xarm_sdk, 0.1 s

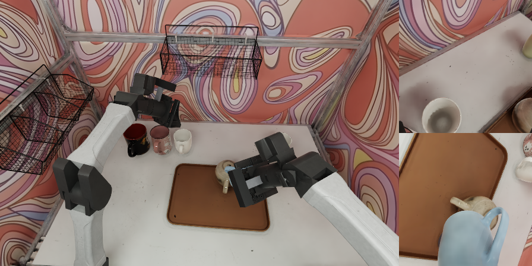R 285 -161 217, 38 37 -85, 78 37 50, 65. L 491 124 234, 54 -57 -62, -62 -77 16, 40. Camera -85 -11 790, 69 5 -72, 6 -100 -1
right.set_servo_cartesian([284.8, -161.4, 216.5, 149.4, -8.7, 120.2])
right.set_gripper_position(744)
left.set_servo_cartesian([491.3, 123.9, 233.6, 165.9, -50.2, -28.2])
left.set_gripper_position(458)

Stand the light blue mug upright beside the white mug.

right.set_servo_cartesian([293.2, -158.8, 255.6, 135.6, -13.3, 121.4])
right.set_gripper_position(281)
left.set_servo_cartesian([462.6, 86.4, 263.3, 149.5, -49.1, -15.5])
left.set_gripper_position(449)
